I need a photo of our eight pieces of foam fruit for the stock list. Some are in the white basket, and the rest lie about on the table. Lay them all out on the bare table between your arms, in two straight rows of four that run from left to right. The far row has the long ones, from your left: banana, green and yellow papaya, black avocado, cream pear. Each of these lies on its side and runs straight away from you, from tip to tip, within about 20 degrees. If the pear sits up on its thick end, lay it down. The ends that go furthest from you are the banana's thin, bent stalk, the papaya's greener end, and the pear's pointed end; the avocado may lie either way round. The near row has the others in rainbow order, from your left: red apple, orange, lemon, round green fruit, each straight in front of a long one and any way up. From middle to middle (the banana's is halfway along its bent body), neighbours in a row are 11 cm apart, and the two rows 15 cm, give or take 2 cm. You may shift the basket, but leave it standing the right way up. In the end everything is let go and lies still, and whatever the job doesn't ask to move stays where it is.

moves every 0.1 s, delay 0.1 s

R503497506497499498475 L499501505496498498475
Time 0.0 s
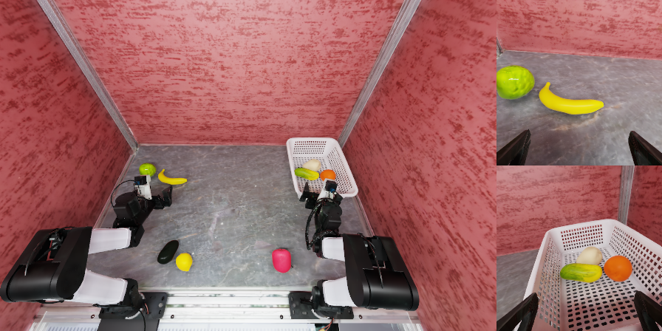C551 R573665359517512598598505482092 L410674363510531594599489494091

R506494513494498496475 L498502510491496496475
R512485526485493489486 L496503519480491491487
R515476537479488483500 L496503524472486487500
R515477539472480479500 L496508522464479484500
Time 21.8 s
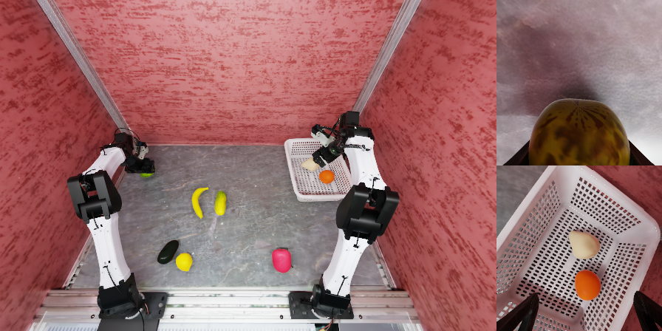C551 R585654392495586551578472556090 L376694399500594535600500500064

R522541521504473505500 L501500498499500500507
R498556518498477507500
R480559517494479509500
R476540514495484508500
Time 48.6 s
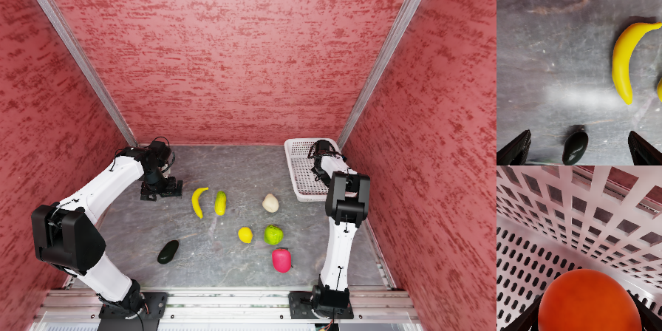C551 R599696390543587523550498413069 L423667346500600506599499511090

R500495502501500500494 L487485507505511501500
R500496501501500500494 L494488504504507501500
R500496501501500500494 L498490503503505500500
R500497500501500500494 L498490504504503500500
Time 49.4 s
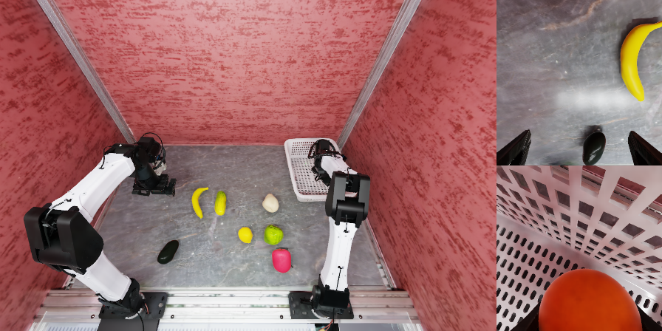C551 R599695390543587524550499413060 L419664348500600509600500500090

R500498499 L499495501
L499495500
L500496500
L500496500
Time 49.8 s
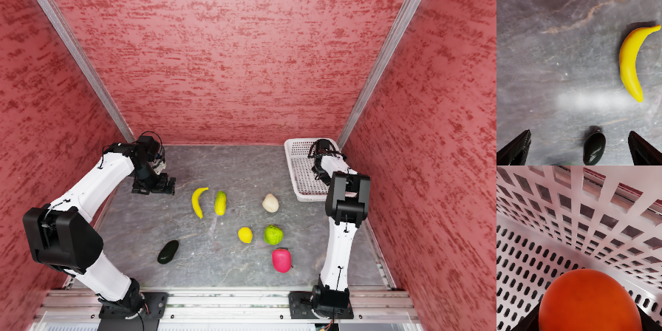C551 R599695390543587524550499413060 L418663348500600510600500500090

L500498500
hold
hold
hold
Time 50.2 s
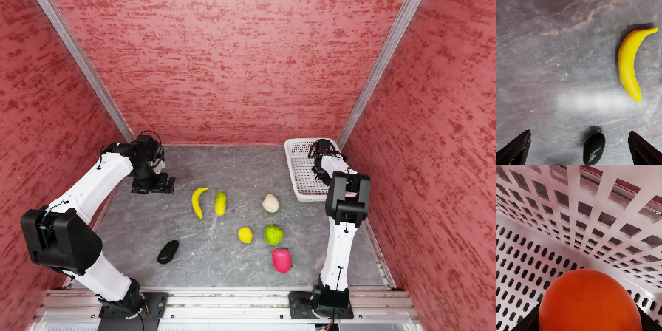C551 R599695390543587523550498413060 L418662348500599511600500499090

R500495500
R498490500
R496475498
R493460497501499500500
R492438494501498500500
R490419493501497500500
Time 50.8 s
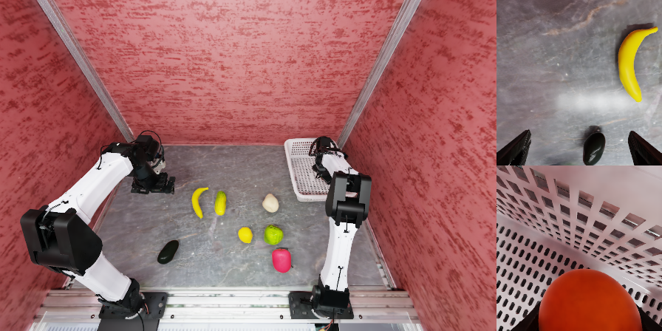C551 R599690390543588522550498413060 L418662348500599511600500499090

R486409490501495500500
R481410485499493500500
R463428472495491501500
R448444463492490501500
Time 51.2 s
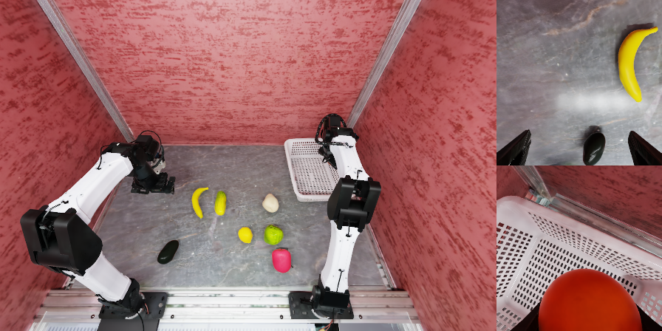C551 R597660391543585530551505414060 L418662348500599511600500500090

R431470452490489501500
R424486450492489501500
R425503449495491501500
R429513454497493500500
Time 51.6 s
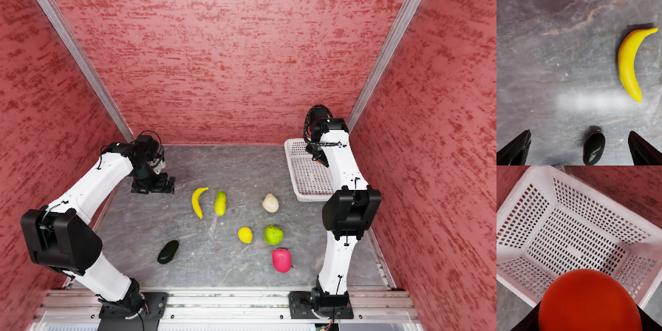C551 R575649379538588530562500422060 L418662348500599511600500500090

R433520460500494499500
R433523465502494499500
R433523466503494499500
R433521466504495500500
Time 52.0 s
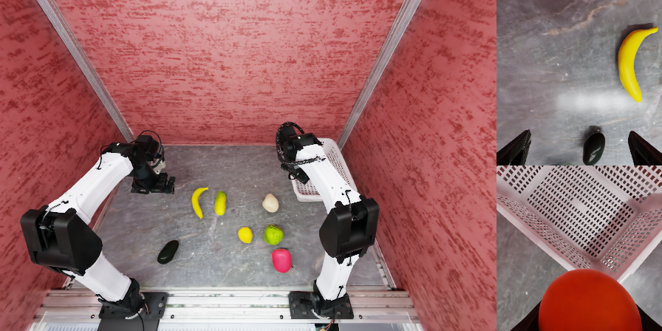C551 R550655363534589530571497430060 L418662348500599511600500500090

R434520466505496500500
R435521464505496499500
R436521463504496499500
R436522463504496499500
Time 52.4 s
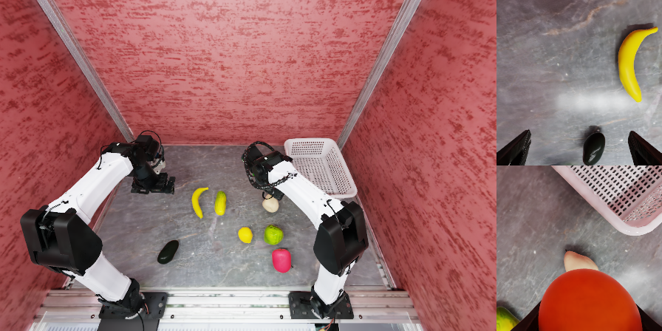C551 R526662351530589535578499438060 L418662348500599511600500500090

R437525463503497498500
R438532463501497497500
R437535463500498496500
R436531464502498497500
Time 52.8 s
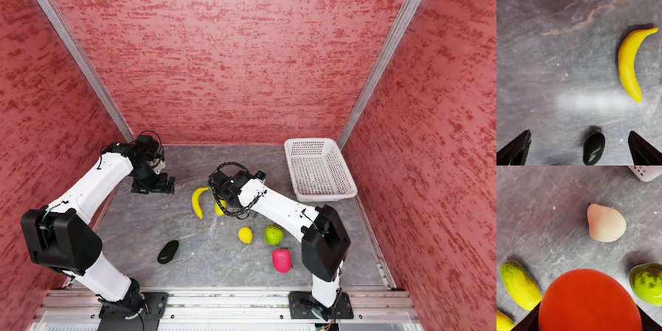C551 R502668339525588540583501445060 L418662348500599511600500500090

R436528464503499497500
R439529462502499496500
R454536469501500495500
R470541476501500494500
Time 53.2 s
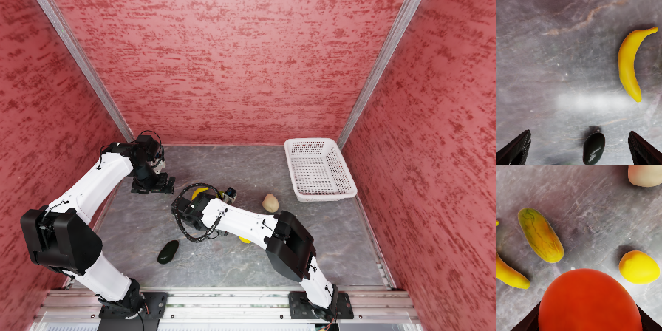C551 R477676327520588542586504450060 L418662348500599511600500500090

R492543487501501493500
R500542495501502494500
R504536499502501496500
R506534499501500495500
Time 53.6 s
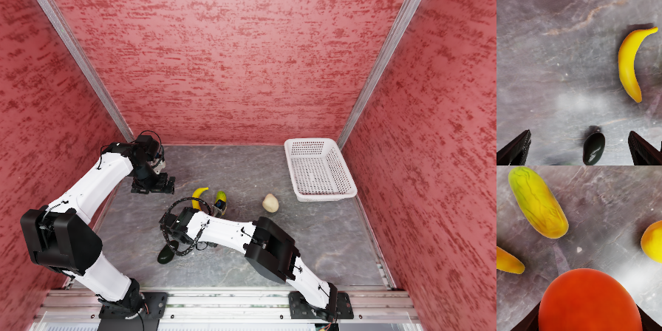C551 R471687323522588542586503449060 L418662348500599511600500500090

R507527498501500494500
R506522499501500494500
R508518498501499494500
R509516497501499494500
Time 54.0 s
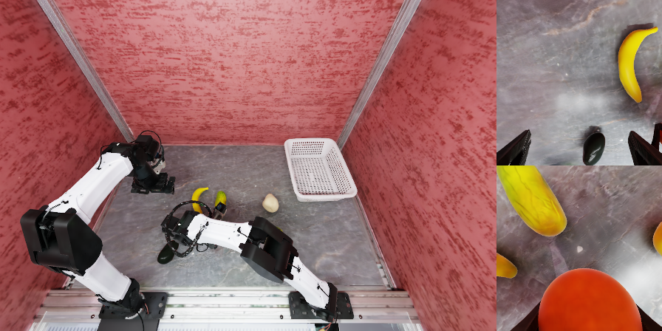C551 R470691323521588542585504448060 L418662348500599511600500500090

R510515497501499493500
R510513497500499493500
R509512497500499493500
R510512497500499493500
